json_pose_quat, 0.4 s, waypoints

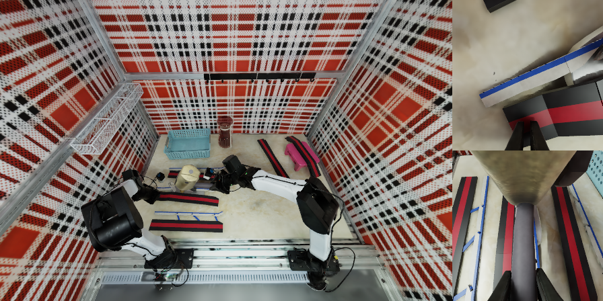R 291 134 114, 5 76 -64, 100 -8 -2, 24. L 276 442 20, 28 -10 -95, -45 -89 -4, 6. Camera -43 58 798, 64 1 -77, 1 -100 0
{"right": {"position": [0.291, 0.134, 0.114], "rotation": [0.293, -0.668, -0.613, -0.303], "gripper": 0.024}, "left": {"position": [0.276, 0.442, 0.020], "rotation": [0.017, 0.961, -0.231, 0.151], "gripper": 0.006}}

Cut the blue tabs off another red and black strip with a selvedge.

{"right": {"position": [0.294, 0.140, 0.114], "rotation": [0.292, -0.661, -0.617, -0.311], "gripper": 0.000}, "left": {"position": [0.281, 0.439, 0.037], "rotation": [0.056, 0.946, -0.283, 0.150], "gripper": 0.042}}
